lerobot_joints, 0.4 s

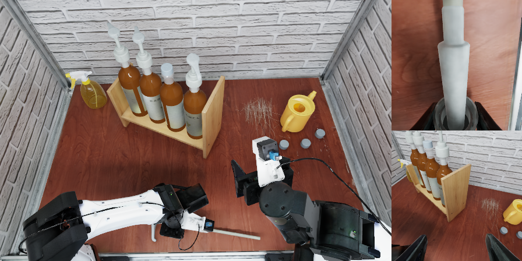R joints 71 47 61 -44 48 23, 198 -135 345, 89 29 -35, 31 -95 1, 70. L joints -63 96 55 -48 0 39, 124 60 31, 0 -1 -100, -98 20 0, 43. Camera -49 -22 892, 52 2 -86, -2 -100 -3
{"right_j1.pos": 70.8, "right_j2.pos": 47.0, "right_j3.pos": 60.8, "right_j4.pos": -43.8, "right_j5.pos": 47.8, "right_j6.pos": 22.6, "right_grip.pos": 79, "left_j1.pos": -62.8, "left_j2.pos": 96.1, "left_j3.pos": 54.6, "left_j4.pos": -47.9, "left_j5.pos": 0.2, "left_j6.pos": 38.6, "left_grip.pos": 49}

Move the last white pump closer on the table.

{"right_j1.pos": 70.8, "right_j2.pos": 47.0, "right_j3.pos": 60.8, "right_j4.pos": -43.8, "right_j5.pos": 47.8, "right_j6.pos": 22.6, "right_grip.pos": 80, "left_j1.pos": -63.3, "left_j2.pos": 96.6, "left_j3.pos": 54.5, "left_j4.pos": -47.4, "left_j5.pos": 0.4, "left_j6.pos": 38.7, "left_grip.pos": 0}
